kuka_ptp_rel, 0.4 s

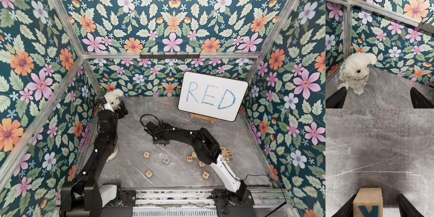R joints 54 138 108 -49 18 52, 338 71 16, 34 -2 -94, 0 -100 3, 58. L joints 1 67 43 17 -7 -18, 406 330 300, 98 14 -13, 17 -94 28, 93. Camera -122 63 907, 64 0 -77, -1 -100 0

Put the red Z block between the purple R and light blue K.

R: PTP_REL {A1 -0.13, A2 -4.18, A3 4.24, A4 -8.14, A5 -0.55, A6 -2.66}
R: GRIP(57.8)
